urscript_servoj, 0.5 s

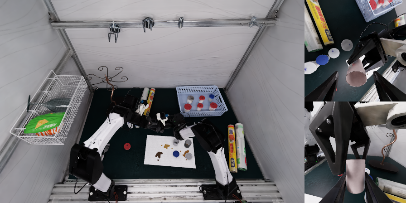R joints 32 132 65 79 -61 6, 344 87 142, -6 99 11, 100 5 6, 36. L joints -21 93 80 -51 24 1, 338 105 172, 23 -52 -82, -50 -79 36, 80. Camera -83 62 905, 62 0 -78, -1 -100 -1
servoj([0.5599, 2.2952, 1.1318, 1.3725, -1.0587, 0.1123]) # right
rq_move(158) # right
servoj([-0.3708, 1.6161, 1.3939, -0.8865, 0.4127, 0.0173]) # left
rq_move(38) # left

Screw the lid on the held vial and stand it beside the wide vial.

rq_move(191) # right
servoj([-0.2934, 1.4959, 1.4129, -1.1127, 0.3286, -0.0954]) # left
